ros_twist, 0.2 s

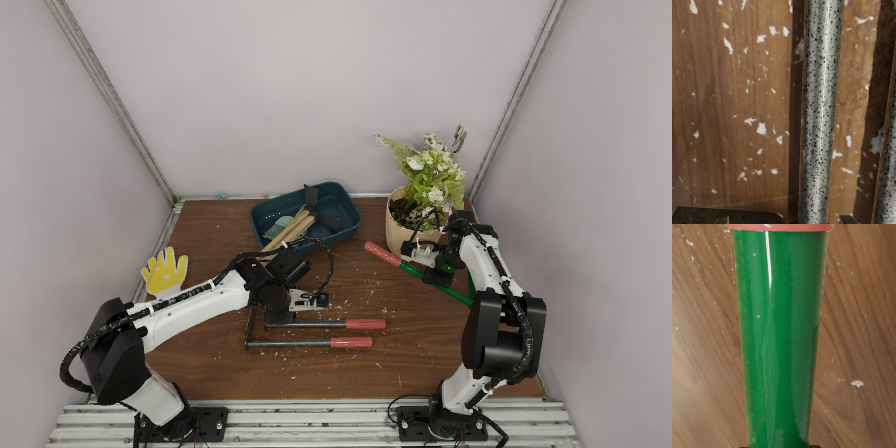R 333 -314 111, 19 23 -95, 89 -44 7, 22. L 242 62 104, 21 -12 -97, -98 -3 -21, 43. Camera -127 -70 883, 65 1 -76, 0 -100 -1

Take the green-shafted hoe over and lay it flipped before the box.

right_twist: {linear: {x: -0.036, y: 0.061, z: 0.055}, angular: {x: 0.36, y: -0.08, z: 0.07}}
right_gripper: {position: 0.000}
left_twist: {linear: {x: -0.002, y: -0.001, z: 0.040}, angular: {x: -0.27, y: 0.13, z: -0.11}}
left_gripper: {position: 0.044}
